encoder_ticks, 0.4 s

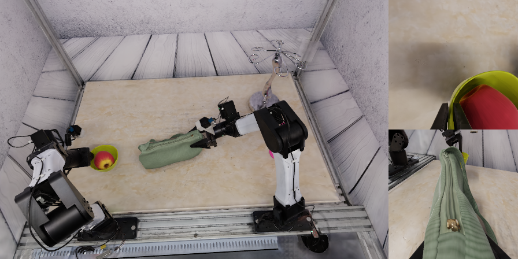R joints 23 119 59 10 -73 -54, 312 -1 91, -19 96 -22, 97 21 9, 49. L joints 36 71 40 -38 27 29, 252 392 100, 52 -18 -84, -4 -98 18, 4. Camera -186 -5 892, 56 -1 -83, -4 -100 -2
2310,3404,2721,2158,1212,1433,49,2453,2858,2504,1615,2350,2381,4

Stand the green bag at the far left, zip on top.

2311,3399,2723,2162,1198,1431,7,2453,2858,2504,1615,2350,2381,0
